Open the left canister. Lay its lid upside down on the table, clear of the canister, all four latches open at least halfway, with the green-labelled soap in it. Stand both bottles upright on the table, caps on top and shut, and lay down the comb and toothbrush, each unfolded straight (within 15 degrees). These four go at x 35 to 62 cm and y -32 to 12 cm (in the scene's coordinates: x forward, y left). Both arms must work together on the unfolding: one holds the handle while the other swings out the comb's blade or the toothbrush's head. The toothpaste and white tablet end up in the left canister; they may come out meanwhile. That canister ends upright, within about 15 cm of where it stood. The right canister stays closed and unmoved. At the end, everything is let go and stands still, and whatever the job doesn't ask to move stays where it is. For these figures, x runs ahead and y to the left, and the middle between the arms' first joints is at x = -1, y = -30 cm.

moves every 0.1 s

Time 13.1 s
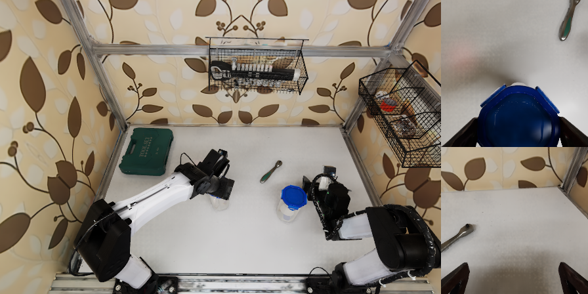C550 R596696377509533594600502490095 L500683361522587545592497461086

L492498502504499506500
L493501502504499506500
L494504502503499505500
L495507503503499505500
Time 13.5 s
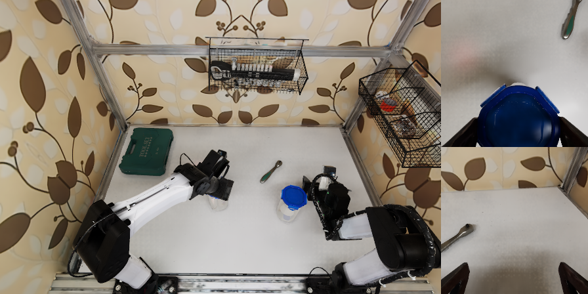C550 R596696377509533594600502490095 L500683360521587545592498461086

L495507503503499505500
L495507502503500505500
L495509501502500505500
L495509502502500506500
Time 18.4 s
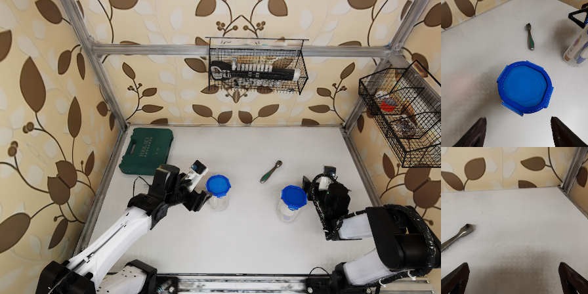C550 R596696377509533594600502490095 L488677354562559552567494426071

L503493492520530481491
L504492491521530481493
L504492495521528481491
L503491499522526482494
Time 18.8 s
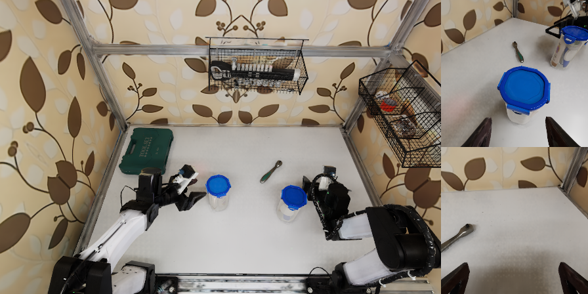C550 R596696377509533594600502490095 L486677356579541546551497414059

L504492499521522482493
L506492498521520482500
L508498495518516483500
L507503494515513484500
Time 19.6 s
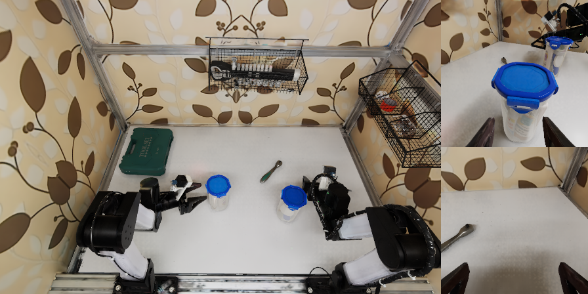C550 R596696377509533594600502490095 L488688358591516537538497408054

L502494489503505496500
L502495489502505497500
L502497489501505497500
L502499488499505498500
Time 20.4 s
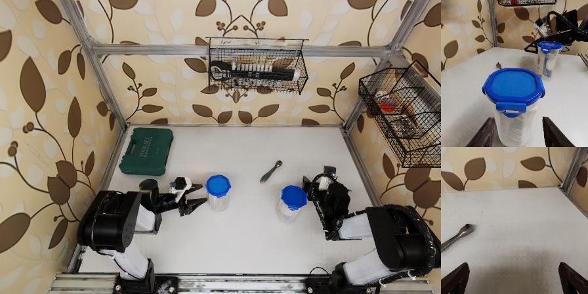C550 R596696377509533594600502490095 L489686355594512533533498406054

hold
hold
L500502501
hold
hold
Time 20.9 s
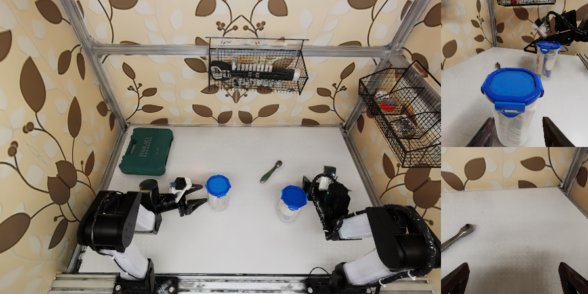C550 R596696377509533594600502490095 L489686355594512532533498406054

hold
hold
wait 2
L500500506501501500500
L501500509
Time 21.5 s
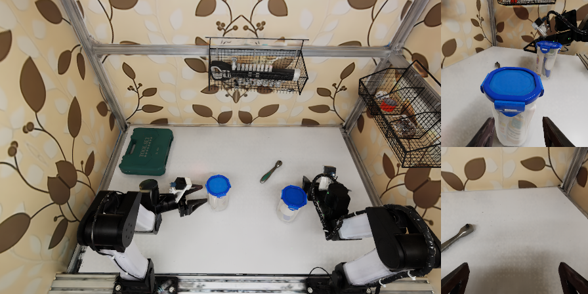C550 R596696377509533594600502490095 L489687355594512532533497406054

L502499512501503500500
L503499511501504500500
L505499508501504500500
L508501503501504500500
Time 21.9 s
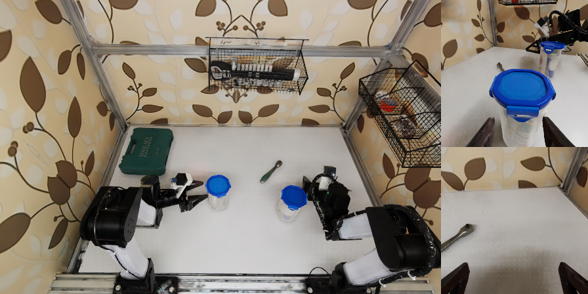C550 R596696377509533594600502490095 L489686358594512531532497405054

L509501501500503500500
L507500501
L505498502
L502498504
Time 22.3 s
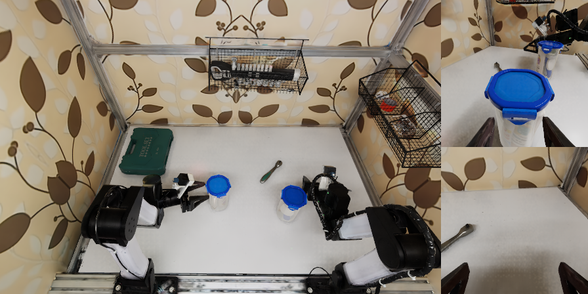C550 R596696377509533594600502490095 L490687358595512529530496405054

L502498504
L502498503501501500494
L502499503501501500494
L502500502501501500488
L501501501500501500488
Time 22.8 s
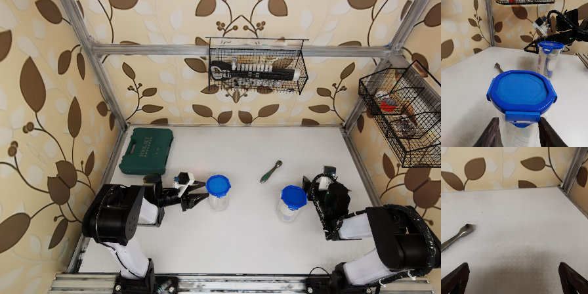C550 R596696377509533594600502490095 L491687359595512529530497405042

L501500500501500500488
L500499500501500500488
L500499500501500500488
L500499500501500500488
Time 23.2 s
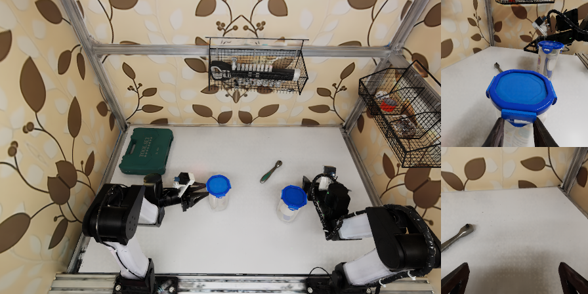C550 R596696377509533594600502490095 L491687359595512529529497404033

L500499500501500500494
L500499500501500500494
L500499500501500500494
L500499500501500500504
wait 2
L498510494496501505500
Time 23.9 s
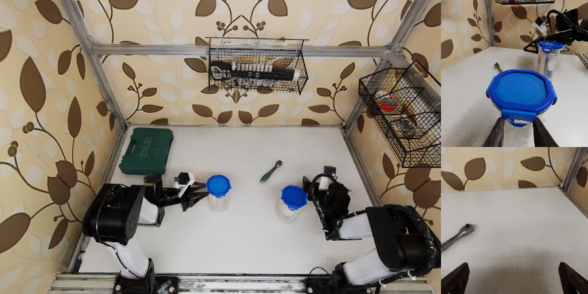C550 R596696377509533594600502490095 L491687359595512529529497404033

L497521488491502510500
L496531482485503514500
L494542477480503517500
L492537481481503521500
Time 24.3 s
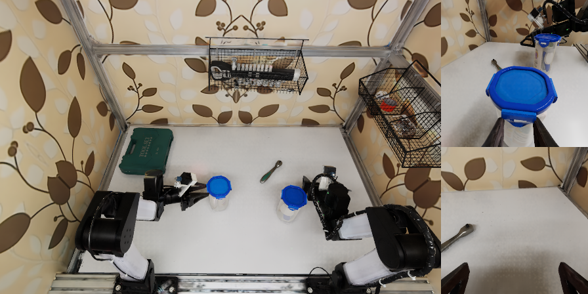C550 R596696377509533594600502490095 L491687358595520525525502403033

L489531484483503526500
L487527485483502530500
L486524485485503532500
L486522485486504533500
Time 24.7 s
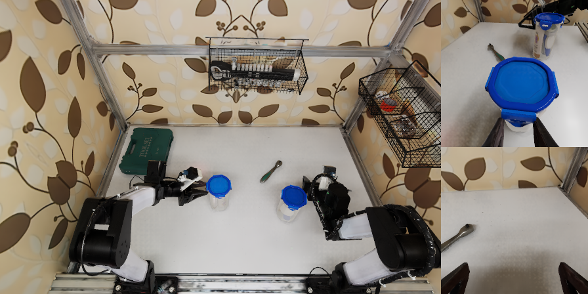C550 R596696377509533594600502490095 L490687360589541520521502402033

L483521486488504534500
L482519487489503534500
L481518488491503534500
L481517489491503534500
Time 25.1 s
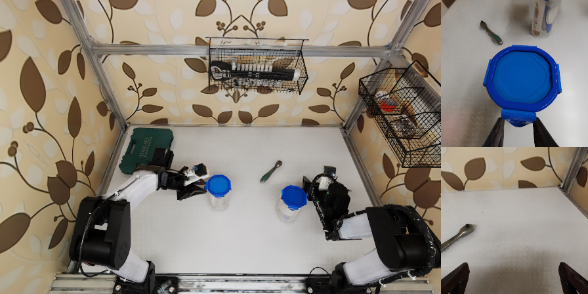C550 R596696377509533594600502490095 L489687360575564515515505401033

L480515490492503534500
L480514491492503534500
L479513492493503534500
L479511492494503534500
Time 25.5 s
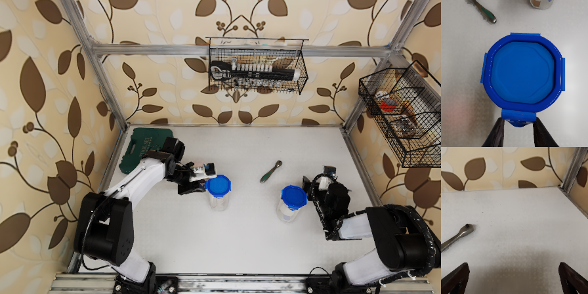C550 R596696377509533594600502490095 L488686361556582511507508401033

L478510493495503534500
L478509493495503534500
L478508494496503534500
L478507494497503534500
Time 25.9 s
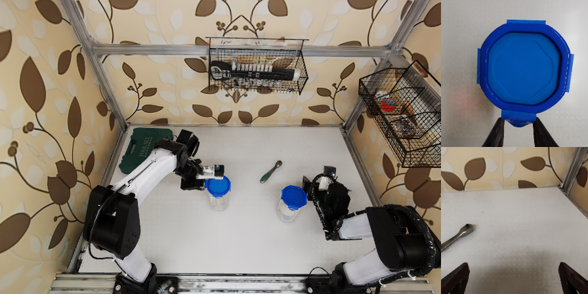C550 R596696377509533594600502490095 L487685362532594510498511401033

L478505495498503534500
L478504495498502533500
L478503496498502533500
L482502496499502531500
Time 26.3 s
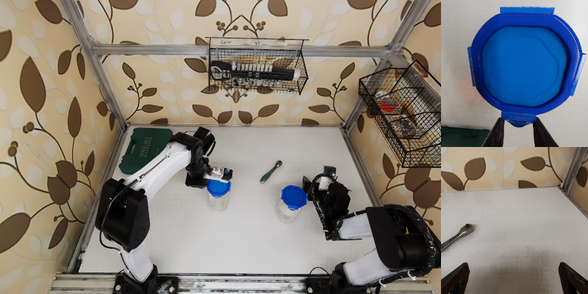C550 R596696377509533594600502490095 L486684363511599511490512401033

L487501498500502529500
L492502498500502523500
L498503498500502518500
L496504496499500512500
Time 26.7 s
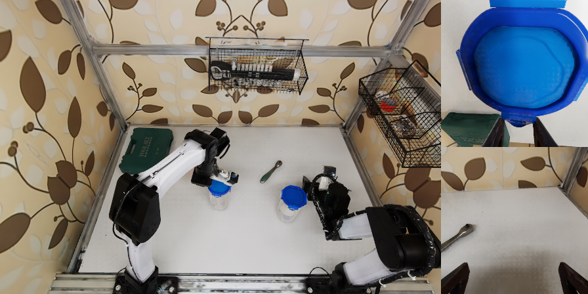C550 R596696377509533594600502490095 L487683365489598516480513403033

L495504495498498508500
L493505494497497505518
L493505494496497504518
L493505494496497504512
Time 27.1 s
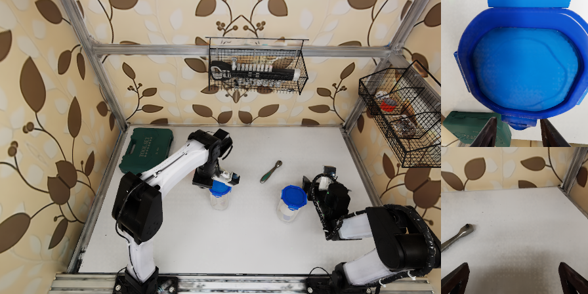C550 R596696377509533594600502490095 L487684365487598516479513403049

L493503494497497504500
L493501494497498503500
L494499494498498503500
L496500483491501501500
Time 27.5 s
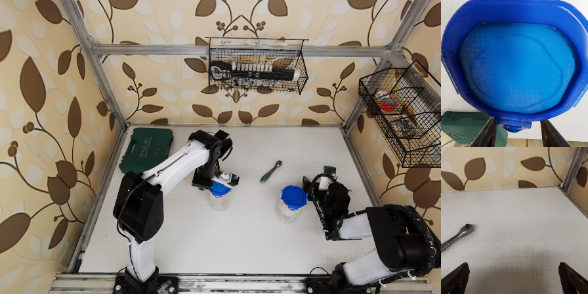C550 R596696377509533594600502490095 L486684364485598513481510402049

L498501471485503499500
L503495488486499491500
L509490507488494484500
L510487513493489478500
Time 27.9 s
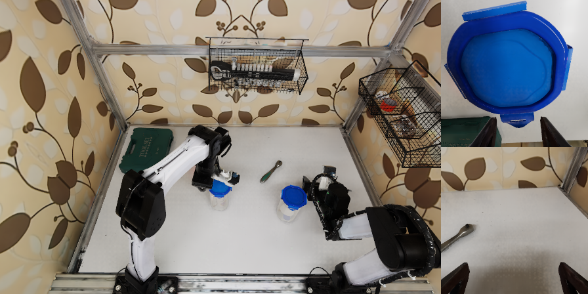C550 R596696377509533594600502490095 L487682363491600504485502401049

L503488509496485476500
L500491496497483476500
L503489492500482475500
L507485493503480474500
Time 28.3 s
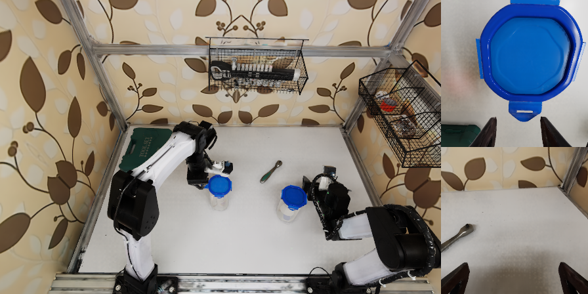C550 R596696377509533594600502490095 L485682362508600499503499400049

L509483497506479473500
L510486499507479473500
L509489499508478473500
L510489500509478474500
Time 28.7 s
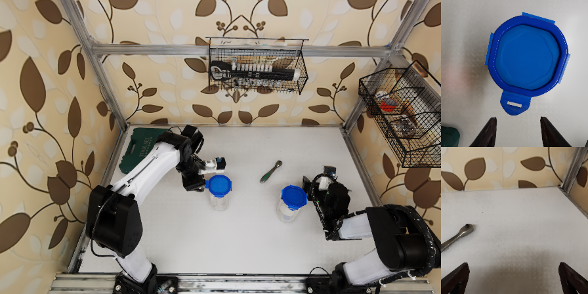C550 R596696377509533594600502490095 L485680359527596507525500403049

L510488501510478474500
L510487504512478474500
L509486505514477475500
L509485506516476475500
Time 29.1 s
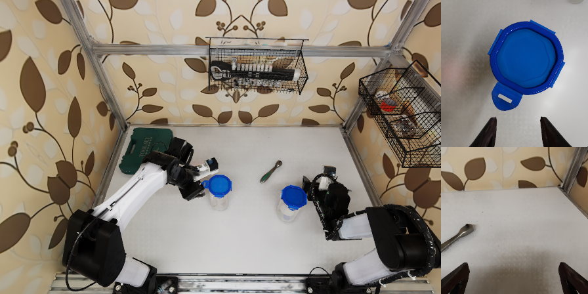C550 R596696377509533594600502490095 L485681355539590519544499410049

L509482508518476475500
L509483509519476476500
L508484510520475477500
L507485511522474479500
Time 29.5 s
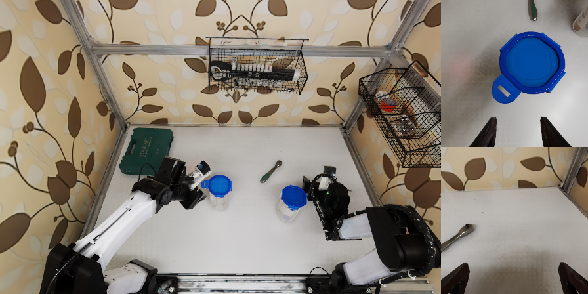C550 R596696377509533594600502490095 L485682352547578542567499426049

L505484511524473480500
L504480513526472480500
L503476514528471479500
L503472514529471478500
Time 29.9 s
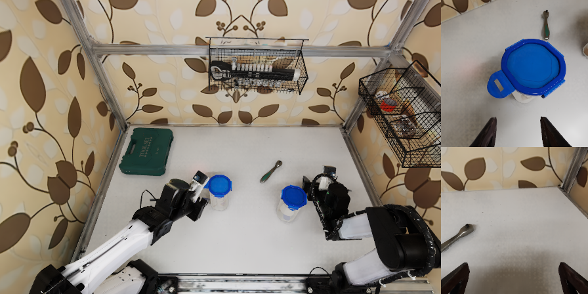C550 R596696377509533594600502490095 L488684350545563564582501442049

L503468514531471477500
L502465512531471476500
L502462509531471474500
L501464506530471474500
